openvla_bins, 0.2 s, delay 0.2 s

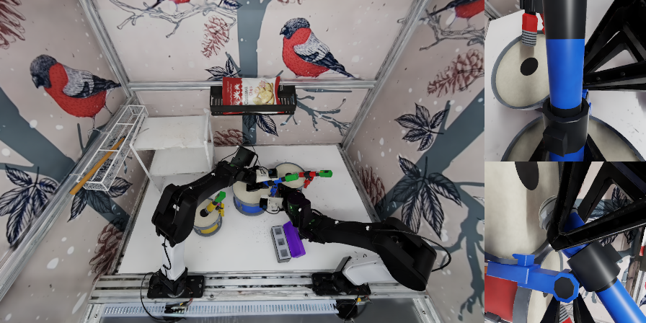R 165 108 842, -19 -53 82, -6 -83 -55, 14. L 104 97 856, 72 32 61, -4 91 -42, 29. Camera 879, 0 -65 -76

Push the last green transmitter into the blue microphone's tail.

131 131 124 128 128 128 34 129 129 129 124 138 121 0
